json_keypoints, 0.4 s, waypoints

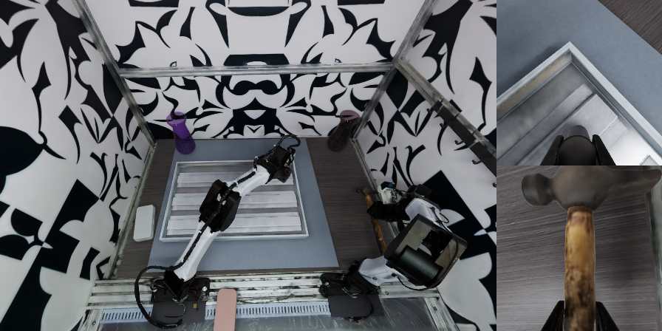R 249 -460 68, 40 9 -91, -15 -98 -16, 25. L 467 -116 63, 48 -42 -77, -67 -74 -1, 23. Camera -101 72 880, 60 -2 -80, -3 -100 0
{"right": {"points": [201.7, -471.4, 177.9, 252.6, -438.3, 71.9, 245.9, -482.7, 64.6]}, "left": {"points": [409.1, -66.0, 155.8, 452.1, -132.5, 63.1, 481.1, -100.2, 63.5]}}

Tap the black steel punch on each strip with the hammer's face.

{"right": {"points": [204.6, -473.1, 189.0, 259.6, -453.3, 83.7, 257.0, -472.9, 80.6]}, "left": {"points": [409.0, -65.9, 155.8, 456.7, -127.3, 63.2, 476.4, -105.4, 63.5]}}
